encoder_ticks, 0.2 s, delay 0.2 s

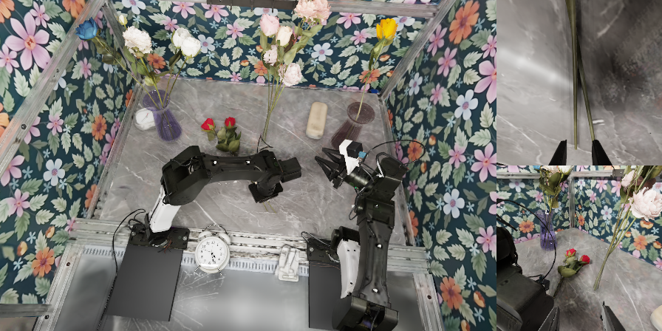R joints -13 32 29 -8 -65 -10, 218 -200 278, 61 78 -11, 79 -62 0, 34. L joints -64 117 88 -60 -1 -95, 165 -45 47, 2 1 -100, 49 -87 0, 22. Camera -183 -6 946, 46 3 -89, 8 -100 1
1905,2416,2375,1955,1308,1930,34,1315,3384,3048,1367,2034,970,22

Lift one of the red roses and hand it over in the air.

1905,2416,2375,1955,1308,1930,34,1314,3385,3049,1348,2032,969,22
